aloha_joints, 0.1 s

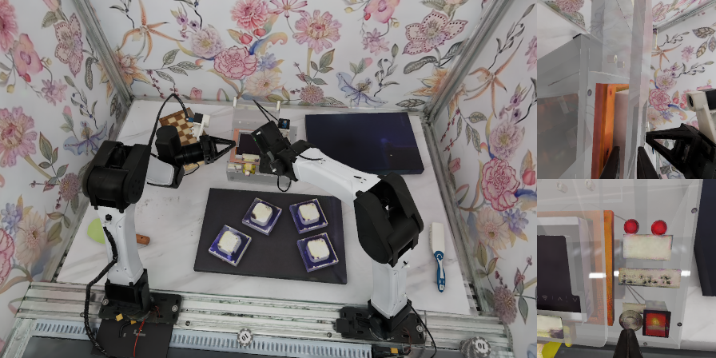R joints 42 112 87 -32 20 38, 402 -17 121, 61 9 -79, 0 -99 -11, 0. L joints -4 123 56 61 63 -60, 452 124 125, 40 -92 -5, -37 -21 90, 15. Camera -149 -29 865, 55 4 -83, 7 -100 1
[-0.069, 2.145, 0.977, 1.057, 1.092, -1.044, 0.16, 0.740, 1.952, 1.521, -0.565, 0.346, 0.665, 0.00]

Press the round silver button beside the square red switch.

[-0.066, 2.188, 0.975, 1.067, 1.089, -1.052, 0.16, 0.743, 2.007, 1.561, -0.595, 0.365, 0.688, 0.00]
